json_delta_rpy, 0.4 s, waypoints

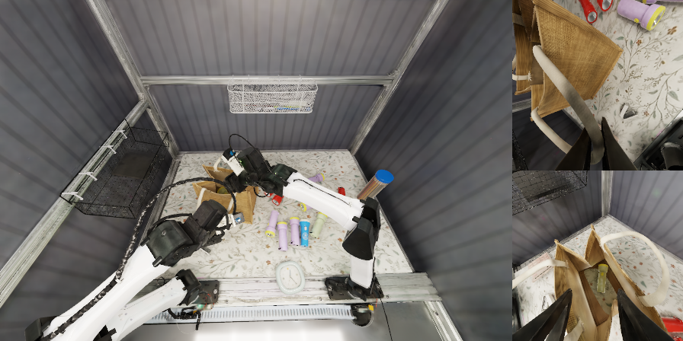R 350 152 264, 47 65 -59, 77 -63 -8, 57. L 189 202 216, 57 -7 -82, -80 -28 -53, 10. Camera -51 61 796, 63 -1 -78, -2 -100 0

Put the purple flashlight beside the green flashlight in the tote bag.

{"right": {"position": {"x": -38.4, "y": -107.3, "z": -1.6}, "rotation": {"roll": -1.4, "pitch": 26.1, "yaw": -13.8}}, "left": {"position": {"x": -0.1, "y": -0.1, "z": 0.0}, "grip": 0.00}}
